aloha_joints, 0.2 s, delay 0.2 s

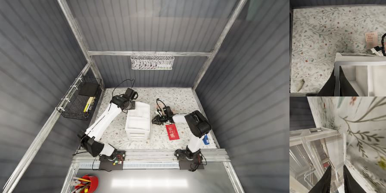R joints 25 106 44 7 -51 46, 270 -29 37, -2 86 -51, -8 -51 -86, 25. L joints -31 85 90 -68 -14 -25, 317 168 248, 49 0 -87, -4 -100 -2, 9. Camera -106 47 894, 63 0 -78, 0 -100 0
[-0.535, 1.483, 1.574, -1.193, -0.250, -0.433, 0.09, 0.431, 1.850, 0.768, 0.123, -0.891, 0.809, 0.26]

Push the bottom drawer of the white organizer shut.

[-0.535, 1.483, 1.574, -1.193, -0.250, -0.433, 0.00, 0.488, 1.882, 0.804, 0.263, -0.844, 0.903, 0.27]
